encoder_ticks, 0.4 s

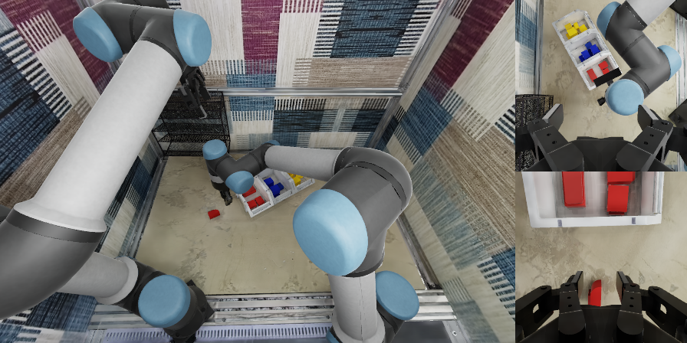R joints -195 -64 97 -123 -90 102, 388 187 107, -1 0 -100, -89 -46 1, 40. L joints -155 -96 75 -75 -105 67, 440 199 520, 0 -28 -96, -100 0 0, 85. Camera -106 57 884, 63 -1 -77, -2 -100 -1
-168,1316,3155,652,1026,3211,40,288,955,2903,1191,854,2806,85

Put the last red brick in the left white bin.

-99,1396,3086,641,1025,3295,40,288,955,2903,1191,854,2806,85
